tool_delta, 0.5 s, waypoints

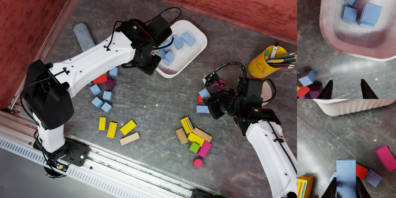R 232 704 164, -30 85 42, 84 3 55, 27. L -1 678 280, 9 99 12, 85 -2 -52, 42. Camera 786, 1 97 22, 100 -1 0

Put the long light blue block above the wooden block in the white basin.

R697556586478516525489 L356426505505483459501
